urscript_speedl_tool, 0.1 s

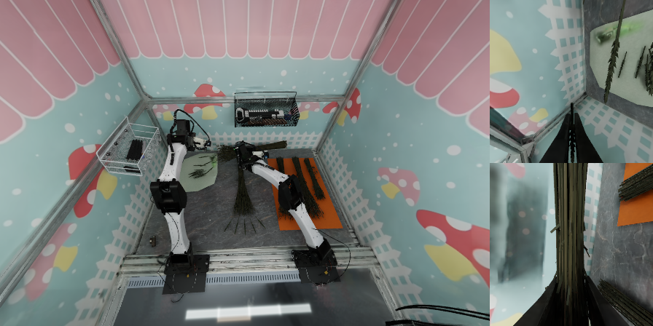R 68 702 709, 36 32 87, 11 92 -38, 37. L -301 626 690, -13 67 73, -9 72 -69, 6. Camera 884, 1 76 65, 100 -2 0

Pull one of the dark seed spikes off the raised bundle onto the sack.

speedl(in_tool([0.000, 0.000, 0.000, 0.00, 0.00, 0.00]), a=5) # right
rq_move(255) # right
speedl(in_tool([-0.011, 0.017, 0.005, -0.12, 0.07, -0.11]), a=5) # left
rq_move(255) # left
